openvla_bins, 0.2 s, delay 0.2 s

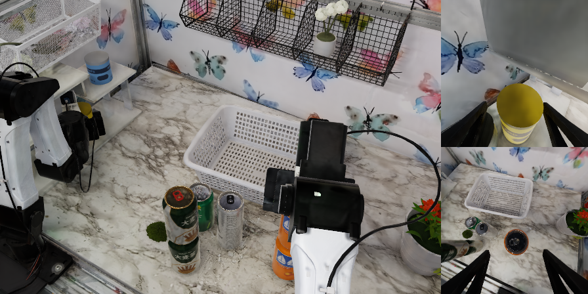R 142 77 700, 12 5 99, 98 13 -13, 87. L -398 -88 1163, -26 -57 78, 96 -19 19, 89. Camera 823, 0 -73 -69

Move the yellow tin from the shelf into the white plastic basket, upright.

128 128 128 128 128 128 241 127 125 132 128 129 129 241
